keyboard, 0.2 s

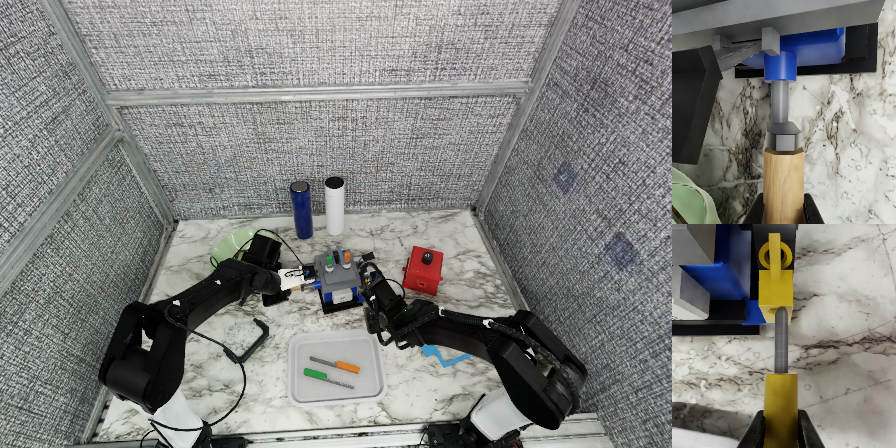R 110 823 431, -13 83 55, 97 0 23, 18. L -141 785 487, 30 87 39, 24 33 -91, 20. Camera 885, 0 73 68, 100 1 0

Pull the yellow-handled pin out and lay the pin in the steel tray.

R> a1 x18 L> w1 x16
